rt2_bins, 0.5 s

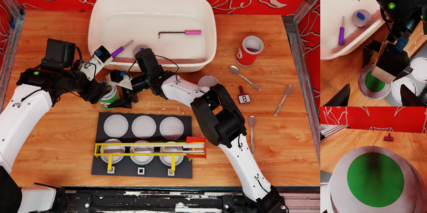R 359 173 40, -25 92 -30, 97 26 -2, 76. L 354 184 148, 42 -40 -81, -71 -70 -2, 71. Camera -12 18 860, 38 -3 -93, 1 -100 3

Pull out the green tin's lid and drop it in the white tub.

0 128 128 128 128 128 128 153 128 128 128 128 128 128 49
